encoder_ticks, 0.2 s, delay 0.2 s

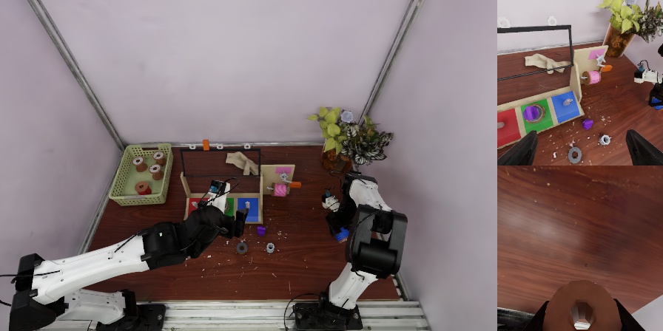R joints -16 100 68 -66 3 -37, 258 -391 70, -16 -1 -99, 35 -93 -4, 53. L joints -67 76 67 -25 -33 -31, 234 -14 285, 77 -43 -47, -40 -90 16, 85. Camera -112 -68 900, 63 0 -77, -1 -100 -1
1871,3187,2827,1296,2077,1623,53,1289,2912,2810,1760,1669,1698,85

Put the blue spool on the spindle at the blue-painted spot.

1925,3149,2834,1260,1892,1851,12,1296,2916,2821,1790,1665,1708,86
